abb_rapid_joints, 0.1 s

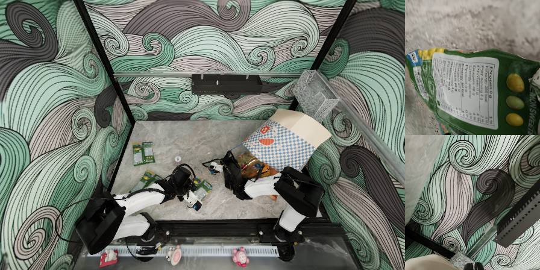R joints 52 98 35 51 57 -112, 342 -86 171, 99 -9 -11, 14 52 84, 3. L joints -40 69 25 -12 7 100, 194 105 51, 33 -46 -83, -50 66 -56, 29. Camera -153 60 887, 65 0 -76, 0 -100 0
T_ROB_R: MoveAbsJ [52.0,97.6,35.0,50.5,57.0,-112.2], vmax, fine, tool0;
T_ROB_R: g_MoveTo 3.5;
T_ROB_L: MoveAbsJ [-40.3,69.2,25.3,-12.5,7.3,100.0], vmax, fine, tool0;
T_ROB_L: g_MoveTo 29.2;

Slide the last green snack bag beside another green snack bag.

T_ROB_R: g_MoveTo 0.0;
T_ROB_L: MoveAbsJ [-38.5,69.8,26.4,-22.8,4.4,99.4], vmax, fine, tool0;
T_ROB_L: g_MoveTo 29.9;
